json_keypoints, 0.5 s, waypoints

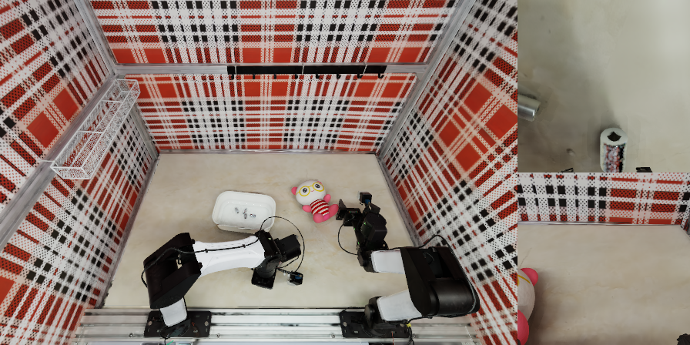R 379 -306 116, 97 -6 -22, -5 -100 4, 87. L 130 33 42, 0 0 -100, -97 25 0, 33. Camera -114 51 886, 64 0 -77, 0 -100 0
{"right": {"points": [262.2, -298.1, 141.6, 382.0, -252.3, 113.6, 376.2, -358.7, 117.7]}, "left": {"points": [129.3, 32.2, 161.7, 104.1, 39.3, 41.7, 155.2, 25.9, 41.8]}}

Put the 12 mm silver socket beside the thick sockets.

{"right": {"points": [262.2, -298.1, 141.7, 382.0, -252.3, 113.7, 376.2, -358.6, 117.8]}, "left": {"points": [126.4, 34.8, 139.2, 101.1, 44.2, 19.3, 152.5, 30.0, 19.2]}}
